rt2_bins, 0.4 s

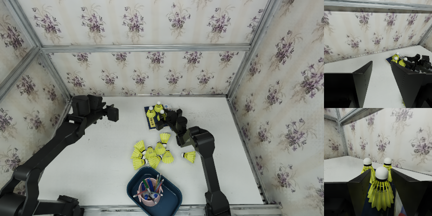R 539 -84 72, 81 59 0, 59 -81 -1, 43. L 429 181 267, 86 -32 -40, -33 -94 4, 41. Camera -113 -68 889, 64 -2 -77, -1 -100 1

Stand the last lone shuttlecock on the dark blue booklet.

0 125 126 133 126 134 125 130 128 128 128 128 128 128 131
